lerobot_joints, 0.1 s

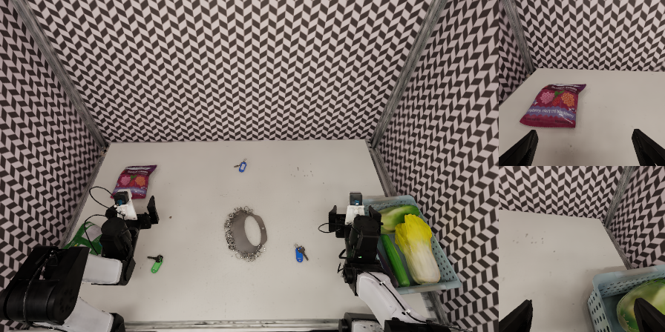R joints -4 61 15 27 8 -9, 332 -355 132, 92 -22 -32, -16 -96 21, 93. L joints -2 90 15 67 -7 -1, 381 312 118, 99 8 -15, 8 -100 1, 93. Camera -109 -48 883, 64 0 -77, -1 -100 -1
{"right_j1.pos": -4.5, "right_j2.pos": 61.2, "right_j3.pos": 15.5, "right_j4.pos": 27.1, "right_j5.pos": 8.3, "right_j6.pos": -9.1, "right_grip.pos": 100, "left_j1.pos": -2.4, "left_j2.pos": 89.6, "left_j3.pos": 15.0, "left_j4.pos": 67.0, "left_j5.pos": -6.9, "left_j6.pos": -1.2, "left_grip.pos": 100}

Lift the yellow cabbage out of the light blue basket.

{"right_j1.pos": -9.6, "right_j2.pos": 53.8, "right_j3.pos": 20.8, "right_j4.pos": 4.9, "right_j5.pos": 9.2, "right_j6.pos": -16.8, "right_grip.pos": 100, "left_j1.pos": -2.4, "left_j2.pos": 89.6, "left_j3.pos": 15.0, "left_j4.pos": 67.0, "left_j5.pos": -6.9, "left_j6.pos": -1.2, "left_grip.pos": 100}
